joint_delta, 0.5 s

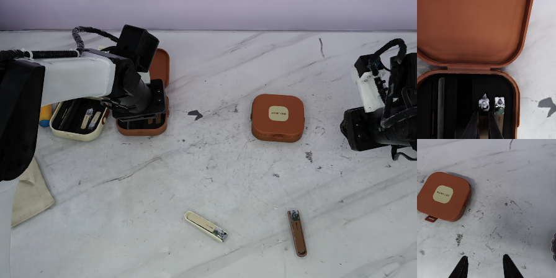R joints 4 82 47 -16 -7 -9, 368 -259 108, 61 16 -78, 25 -97 0, 38. L joints -21 124 85 -25 -3 -25, 473 133 24, 43 -11 -90, 5 -99 15, 10. Camera -119 -3 724, 59 1 -80, 1 -100 -1

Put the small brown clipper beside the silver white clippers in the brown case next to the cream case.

R500500500500500500501 L497472525451503496515
